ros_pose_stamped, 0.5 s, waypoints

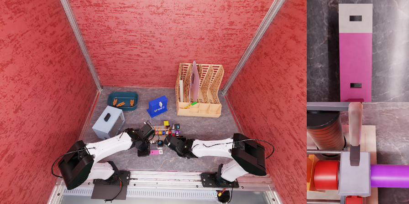R 235 -64 57, 72 4 -69, 8 -100 2, 30. L 137 106 64, 2 -33 -94, -100 -8 1, 13. Camera -135 86 872, 63 0 -77, 2 -100 2
right_pose: {position: {x: 0.2346, y: -0.0636, z: 0.0567}, orientation: {x: -0.919, y: -0.039, z: -0.391, w: 0.005}}
right_gripper: {position: 0.0297}
left_pose: {position: {x: 0.1369, y: 0.1056, z: 0.0640}, orientation: {x: 0.725, y: -0.668, z: 0.120, w: 0.118}}
left_gripper: {position: 0.0132}

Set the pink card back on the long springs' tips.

right_pose: {position: {x: 0.2180, y: -0.0593, z: 0.0759}, orientation: {x: -0.918, y: -0.048, z: -0.392, w: 0.016}}
right_gripper: {position: 0.0299}
left_pose: {position: {x: 0.1354, y: 0.1073, z: 0.0622}, orientation: {x: 0.726, y: -0.668, z: 0.117, w: 0.118}}
left_gripper: {position: 0.0000}
